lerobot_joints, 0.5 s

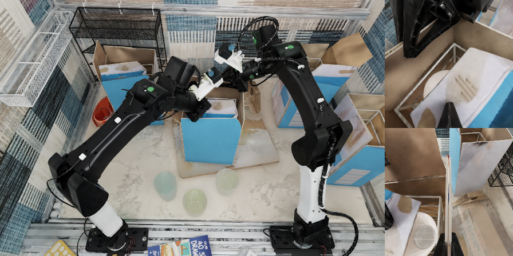R joints 18 120 136 -72 -51 -50, 412 -38 313, 9 85 -52, 99 -11 0, 6. L joints -39 94 102 -53 10 16, 330 4 299, 43 -58 -70, -84 -54 -7, 0. Camera -138 40 861, 56 1 -83, -1 -100 -2
{"right_j1.pos": 18.4, "right_j2.pos": 119.7, "right_j3.pos": 136.0, "right_j4.pos": -72.4, "right_j5.pos": -51.0, "right_j6.pos": -50.1, "right_grip.pos": 7, "left_j1.pos": -38.8, "left_j2.pos": 93.8, "left_j3.pos": 102.3, "left_j4.pos": -52.6, "left_j5.pos": 9.8, "left_j6.pos": 15.7, "left_grip.pos": 0}

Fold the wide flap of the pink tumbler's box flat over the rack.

{"right_j1.pos": 18.4, "right_j2.pos": 119.7, "right_j3.pos": 135.9, "right_j4.pos": -72.3, "right_j5.pos": -51.0, "right_j6.pos": -50.0, "right_grip.pos": 0, "left_j1.pos": -38.2, "left_j2.pos": 94.2, "left_j3.pos": 106.7, "left_j4.pos": -56.9, "left_j5.pos": 11.6, "left_j6.pos": 19.8, "left_grip.pos": 0}
